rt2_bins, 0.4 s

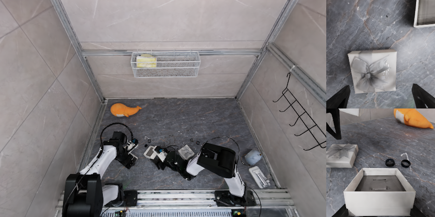R 229 117 32, 52 75 -40, 82 -57 1, 69. L 194 279 51, 11 -14 -98, -59 -81 5, 91. Camera -122 67 901, 64 0 -76, 0 -100 0

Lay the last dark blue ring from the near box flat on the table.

0 128 128 128 127 129 128 78 128 128 128 127 129 128 10
